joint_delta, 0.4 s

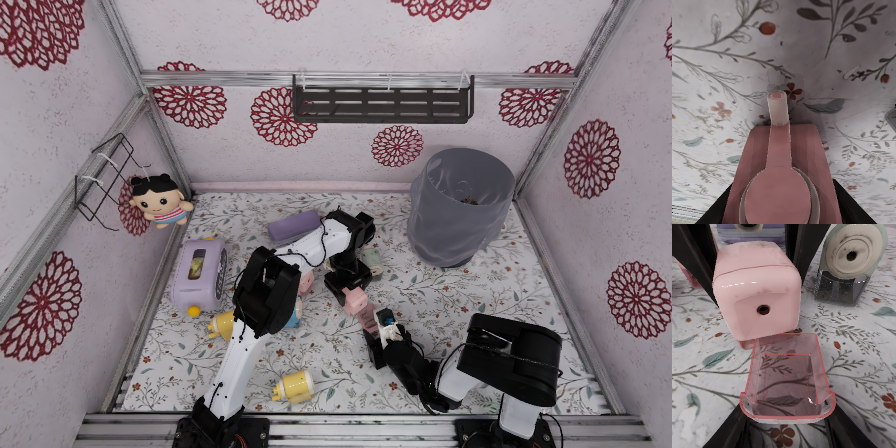R joints 62 106 18 56 33 20, 239 -42 18, 82 38 -43, 42 -91 0, 54. L joints -37 132 112 -75 14 -72, 318 22 52, -20 -13 -97, 58 -82 -1, 57. Camera -131 59 879, 65 0 -76, 0 -100 0

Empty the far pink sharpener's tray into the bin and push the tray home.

R495537523538490474496 L500509494508497501490
